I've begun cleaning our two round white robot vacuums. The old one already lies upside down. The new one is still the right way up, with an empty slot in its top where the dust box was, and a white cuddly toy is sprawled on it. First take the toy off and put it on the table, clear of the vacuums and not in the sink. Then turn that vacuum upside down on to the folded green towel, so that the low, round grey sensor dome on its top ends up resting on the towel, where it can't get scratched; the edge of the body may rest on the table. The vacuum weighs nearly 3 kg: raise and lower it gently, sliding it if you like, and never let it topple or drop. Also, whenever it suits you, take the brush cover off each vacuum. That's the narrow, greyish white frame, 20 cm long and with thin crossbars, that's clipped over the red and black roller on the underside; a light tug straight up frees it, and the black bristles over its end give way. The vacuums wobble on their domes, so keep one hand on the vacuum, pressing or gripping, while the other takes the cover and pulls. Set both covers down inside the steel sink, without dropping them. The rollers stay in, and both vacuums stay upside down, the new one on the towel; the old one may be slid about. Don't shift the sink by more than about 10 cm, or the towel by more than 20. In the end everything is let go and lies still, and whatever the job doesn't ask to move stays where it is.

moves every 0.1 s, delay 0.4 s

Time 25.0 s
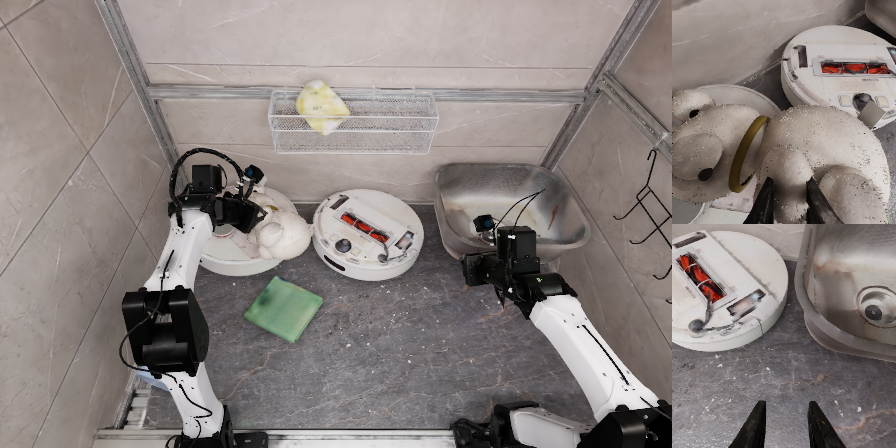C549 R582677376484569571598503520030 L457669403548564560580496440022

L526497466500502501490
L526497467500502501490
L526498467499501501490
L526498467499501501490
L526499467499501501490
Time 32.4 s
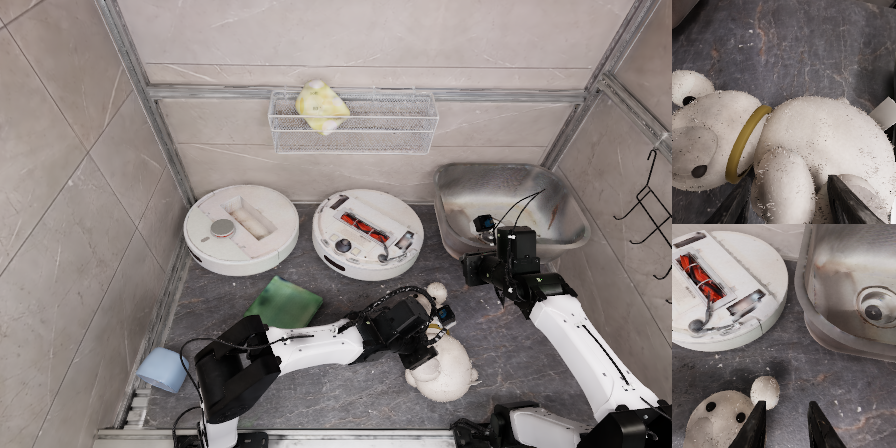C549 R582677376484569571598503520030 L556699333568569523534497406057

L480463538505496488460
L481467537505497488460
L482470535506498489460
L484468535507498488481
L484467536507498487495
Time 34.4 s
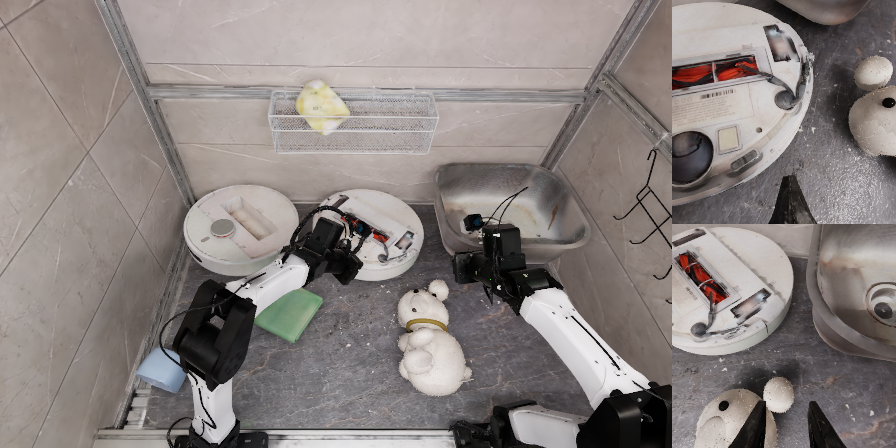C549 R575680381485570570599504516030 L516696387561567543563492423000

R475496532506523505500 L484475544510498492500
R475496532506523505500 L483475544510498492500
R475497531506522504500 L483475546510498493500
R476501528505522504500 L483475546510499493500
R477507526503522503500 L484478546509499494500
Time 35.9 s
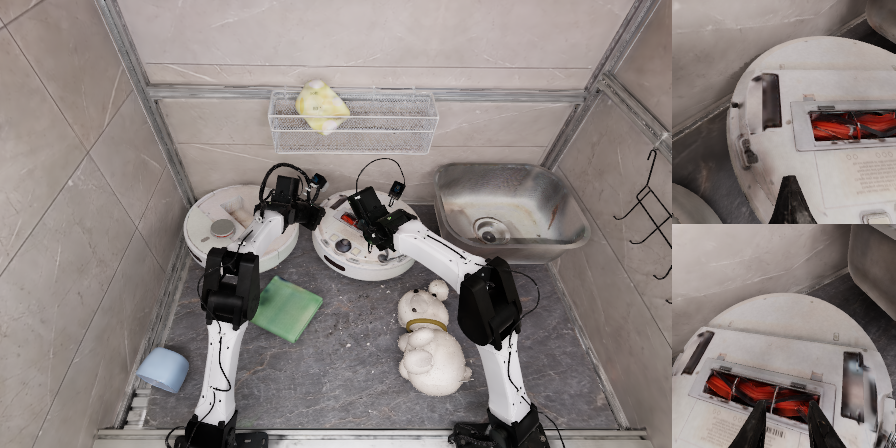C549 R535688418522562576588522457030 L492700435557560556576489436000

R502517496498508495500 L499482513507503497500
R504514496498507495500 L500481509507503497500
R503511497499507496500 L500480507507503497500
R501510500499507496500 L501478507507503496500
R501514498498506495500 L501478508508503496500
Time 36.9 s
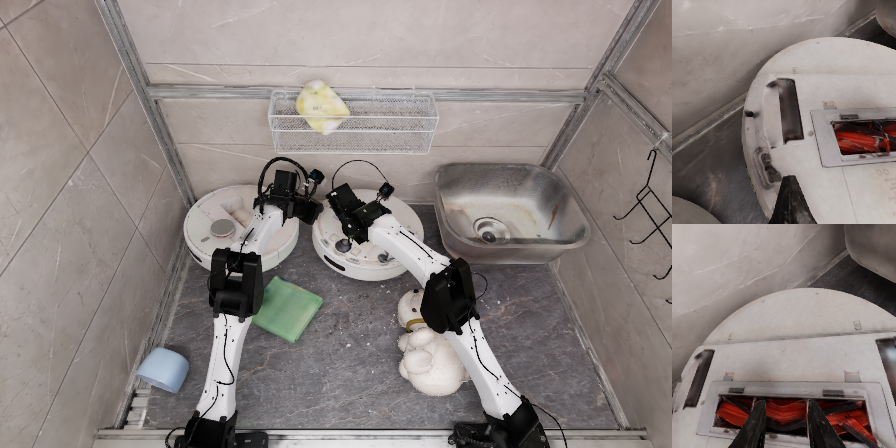C549 R530694425532561572578527443030 L491701440559560555574487434000

R506507493498503494500 L501493501
R505508493498502494500 L501498500
R505508494498502494500
R503508495498501495500 L499502499
R503508496499501496500 L500502499
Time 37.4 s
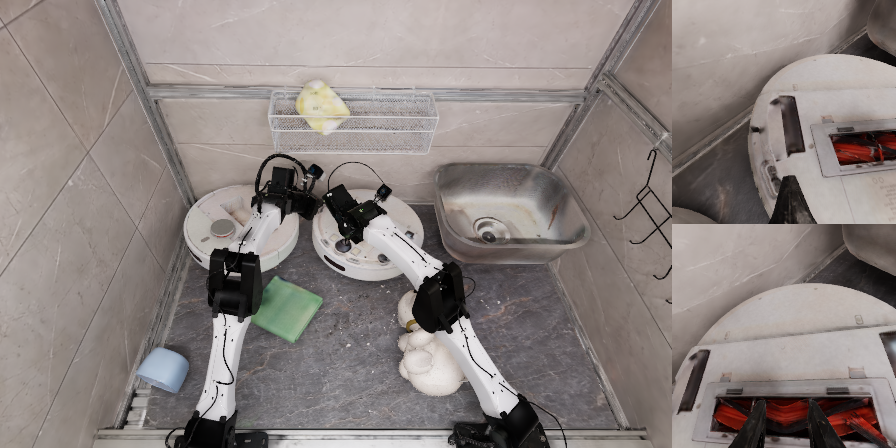C549 R529695425533562571576526441030 L492696442561554557573490432000

R502504498 L500502499
hold
R500495501
R499493502
R499494501
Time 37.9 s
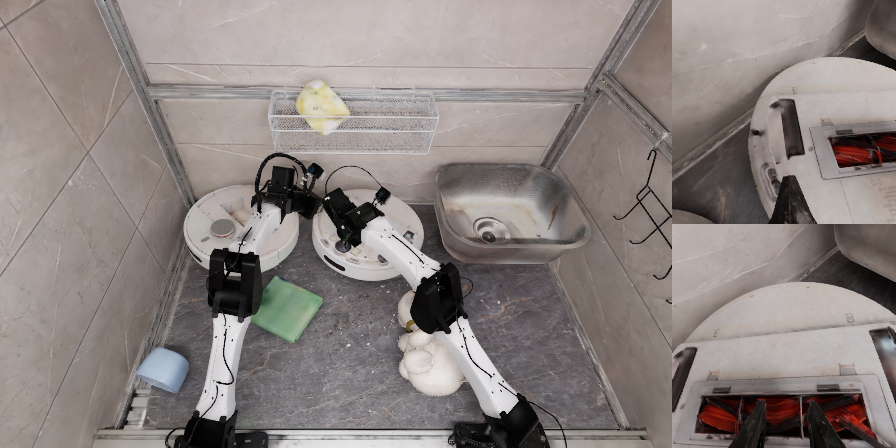C549 R531699423538561569577520439030 L492696442561554557573490432000

R499494501
R499494501
R500494500
R500494500
R500494500
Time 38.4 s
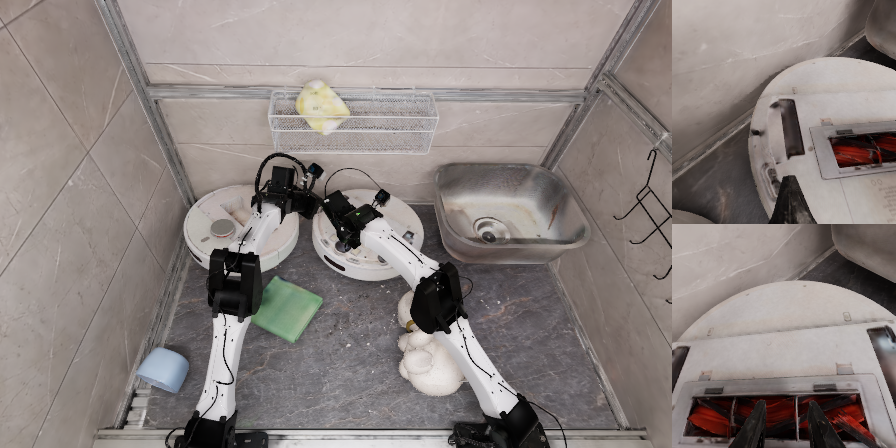C549 R531699423539561569577520439030 L492696442561554557573490432000

R500493500
R500494500
R500494500
R500497500
hold
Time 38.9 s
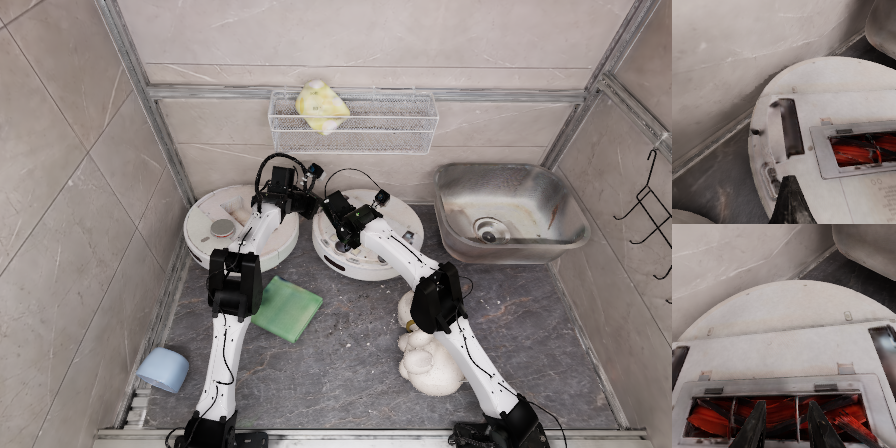C549 R531699423538561569577521439030 L492696442561555557573490432000

hold
hold
R498508499498499500500 L503507503500498500500
R497515498 L508513506
R496520497 L511521509500496500500
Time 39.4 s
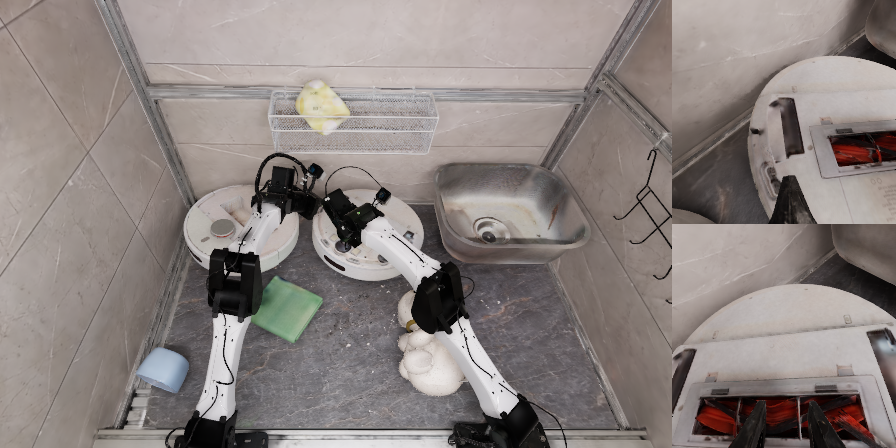C549 R531697423538560570577522440030 L492697442561555557573490432000

R494524496497498500500 L513527512500496500500
R493518498 L513527510500497500500
R493513499 L510520508
R494510499 L505512508503498499500
R495510499 L502512506503498499500
R495508499 L502513505
R495507500 L502512503
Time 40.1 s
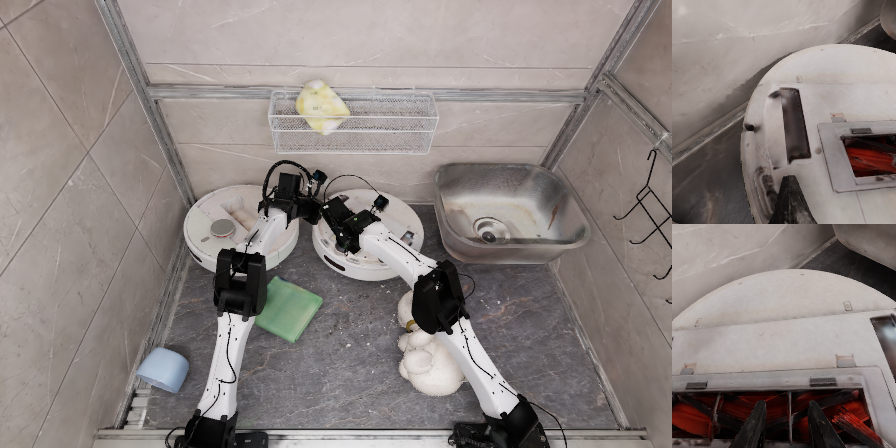C549 R531705422539562568577518439030 L495705443559557558575489435000

R495508499499499501470 L502511501
R495508499498499501470 L502511501
R496508498498499501489 L502511500
R495508499 L502511500
R495508499 L502511500
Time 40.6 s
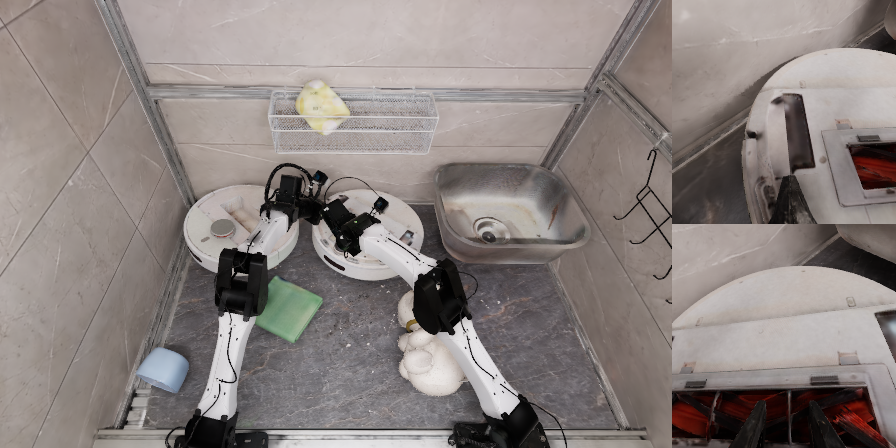C549 R530705422538561570577520440011 L495705445559554560576490435000

R495508499 L501511499
R496503499 L501511498
R496498500 L500511497497500501500
R496493500 L500510497497500501500
R496489500 L500510497497500501500
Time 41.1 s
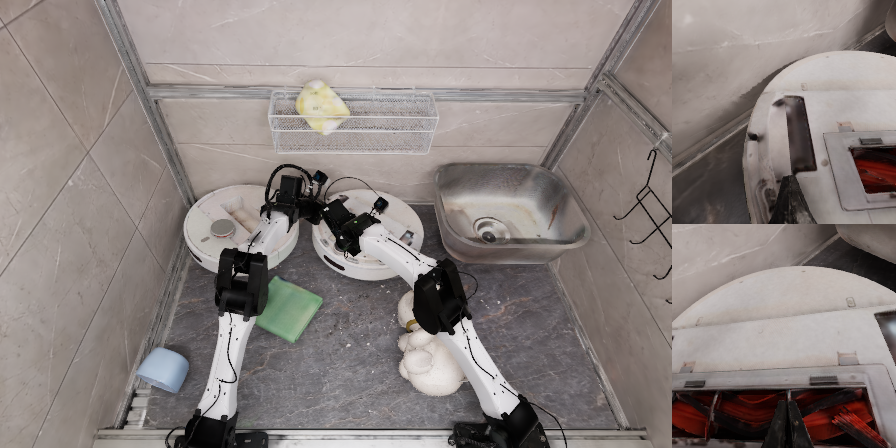C549 R530705422538561569577520440003 L495705446559553562576491435000

R496485500 L500510496497500501500
R498485500501500499498 L500510496497500501500
R501487499502501496498 L500509496497500501500
R507491497502502492498 L500509496496500501500
R511492497502503490498 L500509496496500501500
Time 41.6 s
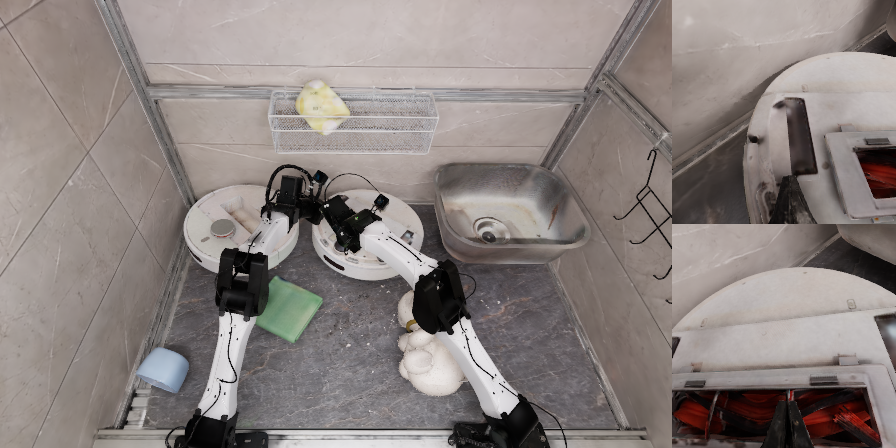C549 R529701423536562569577522440003 L495706446558552562576492436000

R513487498504504488498 L500508496497501501500
R512488500504504490498 L500507497497501501500
R512486501505504490498 L500507497497500501500
R513491500504504489498 L500507497497500501500
R513493500503504489498 L500506497
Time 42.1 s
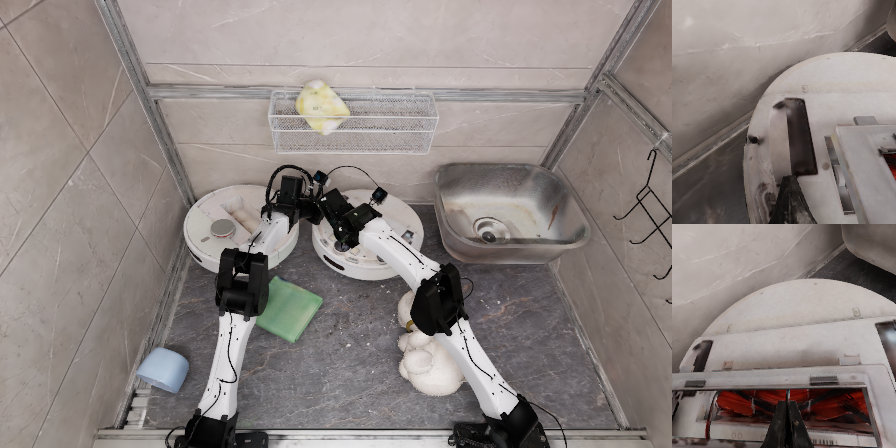C549 R527694422535560572578525442003 L495706446558552562576492436000

R512495500502503490498 L501504497
R511493501503503490498 L501504497
R511494500502503490498 L501504497
R511492500503503490498 L501504497
R510491500503503490498 L501504497
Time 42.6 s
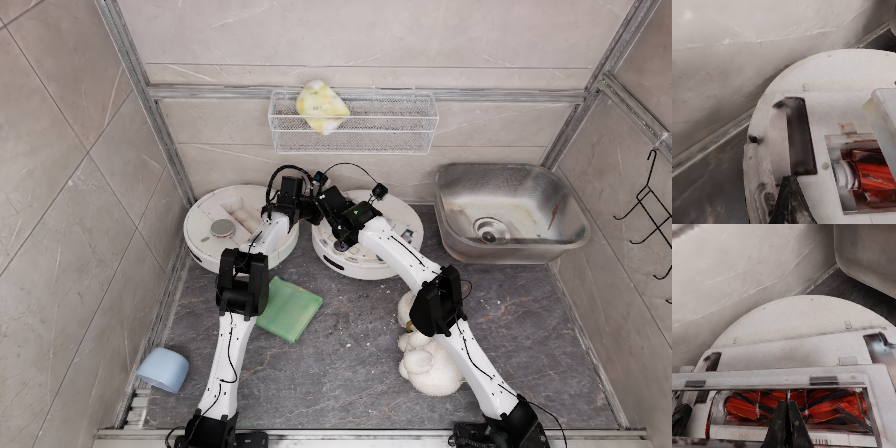C549 R528688422538555574577526442003 L495706446558553562576492436000

R511494500502503490498 L501504497
R511495501502502491498 L501504497
R510499501501502491498 L501504497
R510501501500502492498 L501504497
R509492502502502494498 L501504497
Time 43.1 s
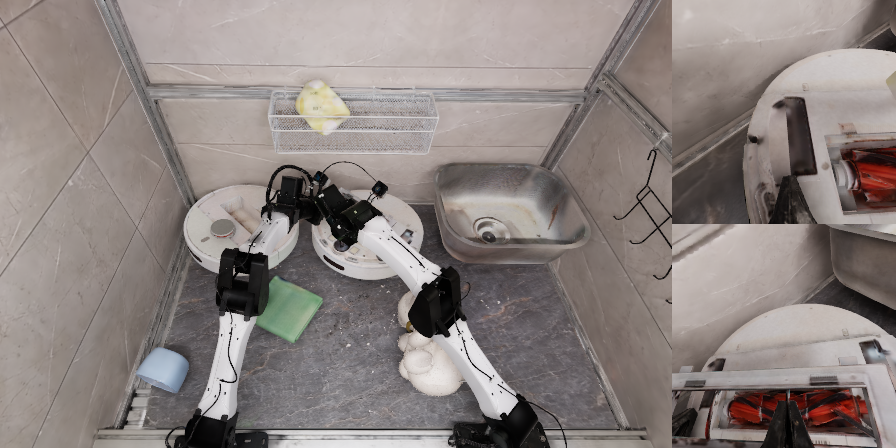C549 R528685421540552576577526442003 L495706446558553562576492436000

R509492502502502494498 L501503498
R508495501501502494498 L501503497
R507499501500502495498 L501503498
R505502501500501497498 L501503498
R504508500 L501503498
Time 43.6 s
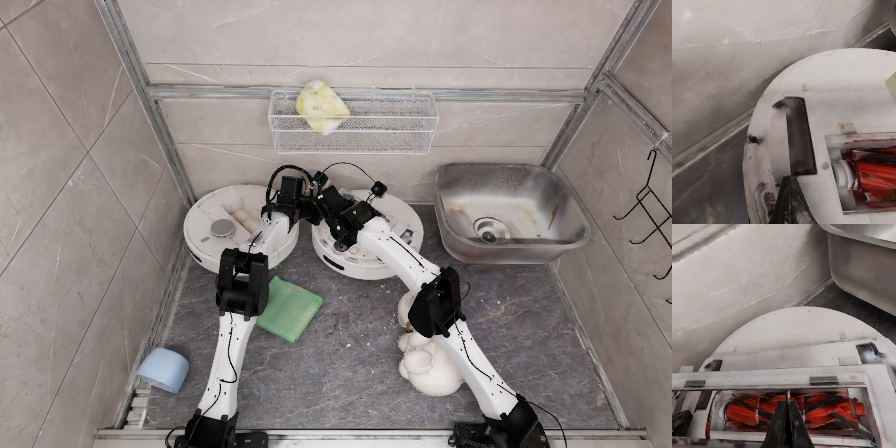C549 R529685421542550576578523441003 L495706446558553562576492436000

R502510500 L501503498
R499496501 L500503498
R498488502503500504498 L501503498
R498488501503500504498 L501503498
R499492500502500503498 L501504498
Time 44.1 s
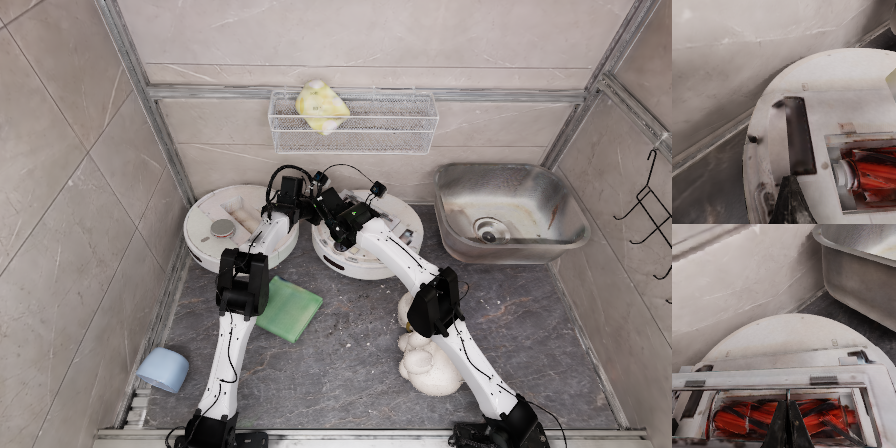C549 R531688421547549574579515440003 L495706446558553562576492436000

R499497500 L500503498
R500498499 L500503498
R500497499 L501503498
R500497499 L500503498
R500498499 L500504498
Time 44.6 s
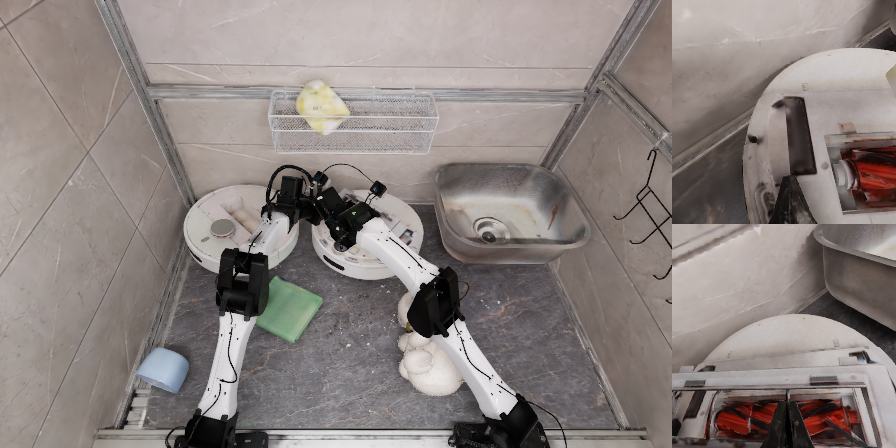C549 R530686422545548575578519441003 L495706446558553562576492436000

L500503498
L501503498
L501503498
R499503500 L501503498
R499502500 L501504498
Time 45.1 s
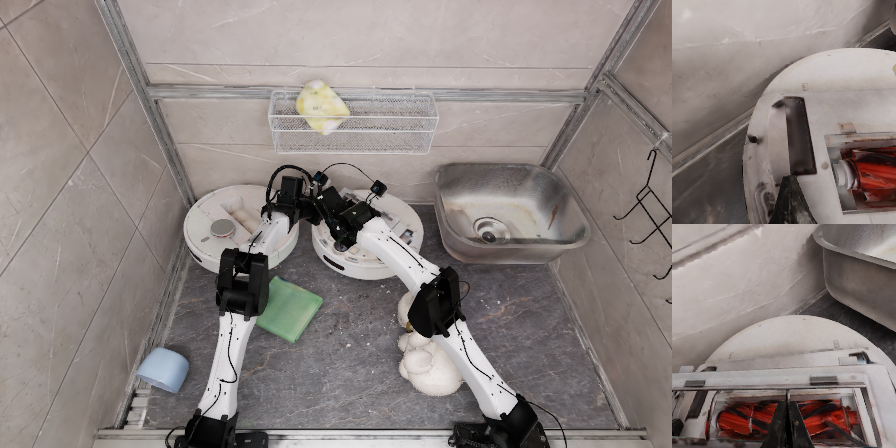C549 R530685421545548575578519441003 L495706446558553562576492436000

R500502500 L501504498
L501503498
R506498499498495500498 L499492493
R513494498497489501498 L498480489
R520484497496482503498 L497470484
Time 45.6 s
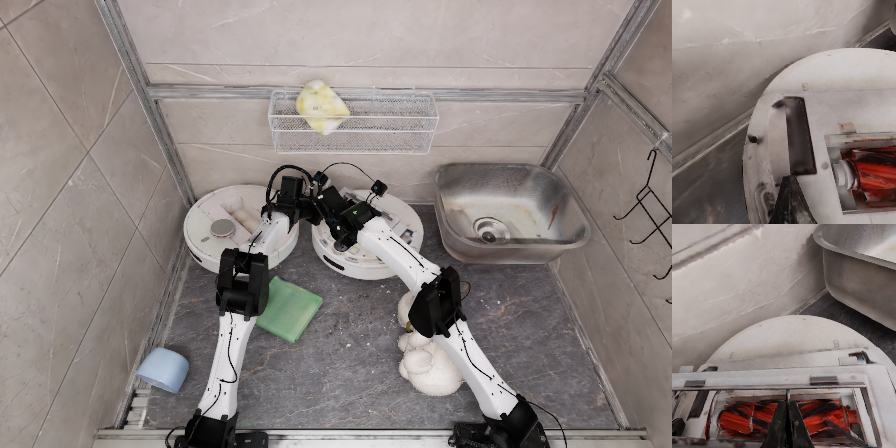C549 R530685421545548575578520441003 L495706446558553562576492436000

R521469505499477508498 L496458483
R520466510500474509498 L497458489
R516472509499471507498 L498459497505500498500
R512481507496469505498 L497461503508500498500
R510486504495467504498 L498460506509500498500
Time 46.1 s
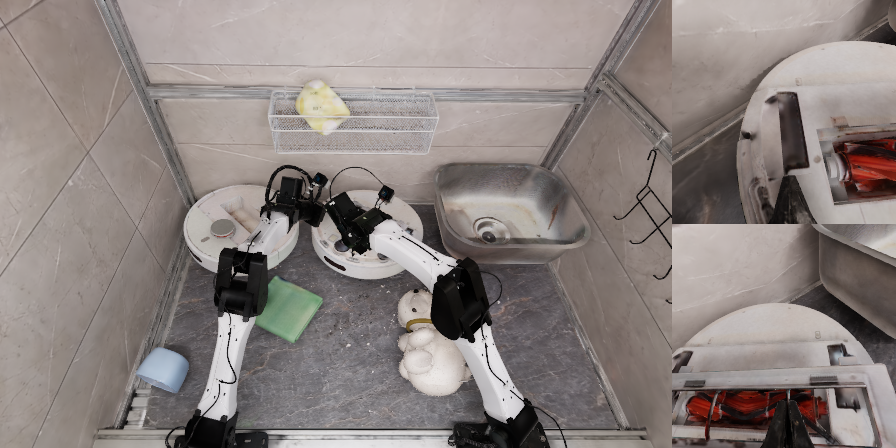C549 R538685416536555575585514449003 L494706442557558558576489436000

R513486503494467504498 L498460506510500497500
R517485501494466504498 L498460506510500497500
R520485503495469504498 L498461507510500497500
R523487503496471503498 L499462510510500497500
R524495504496476501498 L499464512511500497500
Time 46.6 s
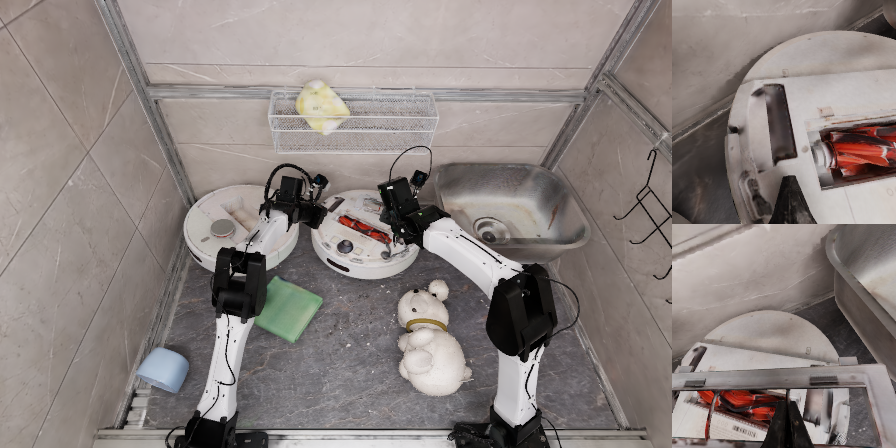C549 R551676416508562578594521474003 L494706439557561555576487436000

R526500504495480500498 L498466513511499498500
R527503506496486500498 L496464501510498498540
R528500510498491500498 L494461489510498497540
R530497514500494500498 L490461478506493496540
R531497517500496500498 L488462476504489494540
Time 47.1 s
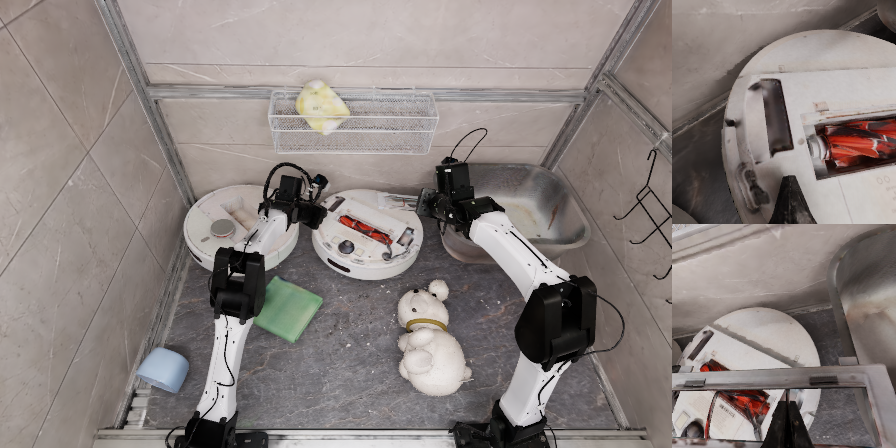C549 R566671418486566574597525496003 L494704437557561554576486436000

R533501519499497500498 L484466478502483492540
R534507520498497500498 L480472480500478490529
R535512520497497500498 L476479482499476488513
R535513519497498499498 L473482484500474486505
R535511519498498499498 L470487486501474484500
